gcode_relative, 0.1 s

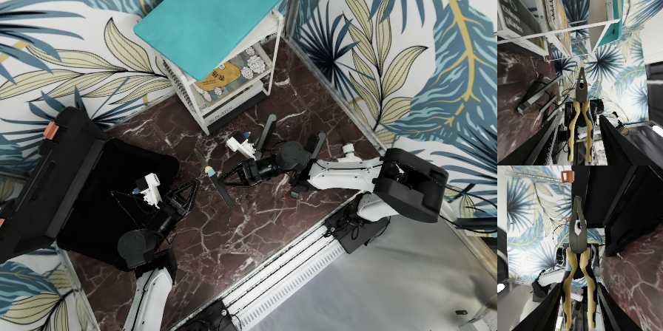R 298 7 225, 26 97 4, 16 0 -99, 51. L 334 72 228, 33 -94 5, -15 0 99, 54. Camera 177 24 814, 20 -16 -97, -56 -83 2

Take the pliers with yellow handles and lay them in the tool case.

T1 G91 G1 X0.0 Y0.0 Z0.0 A0.0 B0.0 C0.0 S9.2
T2 G91 G1 X0.8 Y-2.4 Z0.2 A0.0 B-0.1 C0.7 S54.2
